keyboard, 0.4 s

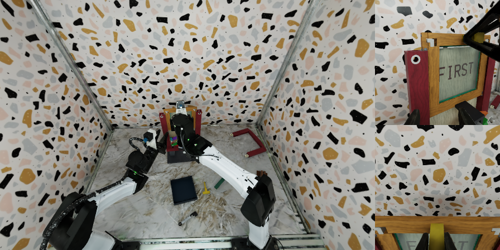R -44 476 525, -12 10 99, 99 1 12, 16. L -134 553 466, 40 -21 89, 91 -2 -41, 40. Camera 865, -2 73 68, 100 2 0

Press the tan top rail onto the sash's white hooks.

R> r2 s1 z13
